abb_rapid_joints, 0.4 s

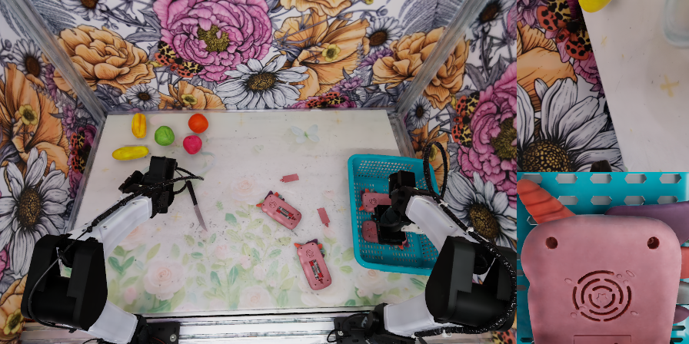R joints -13 96 54 -47 7 83, 262 -386 23, -1 -11 -99, -99 12 0, 67. L joints -10 100 58 -20 -55 35, 390 371 110, 42 76 -50, -27 -42 -86, 0. Camera 31 6 843, 48 -2 -88, -3 -100 1
T_ROB_R: MoveAbsJ [-13.0,96.4,54.3,-47.4,6.5,83.4], vmax, fine, tool0;
T_ROB_R: g_MoveTo 66.8;
T_ROB_L: MoveAbsJ [-10.1,100.2,58.4,-19.7,-55.1,35.2], vmax, fine, tool0;
T_ROB_L: g_MoveTo 0.0;

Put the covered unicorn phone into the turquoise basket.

T_ROB_R: MoveAbsJ [-12.8,96.5,54.0,-47.2,6.6,83.5], vmax, fine, tool0;
T_ROB_R: g_MoveTo 80.3;
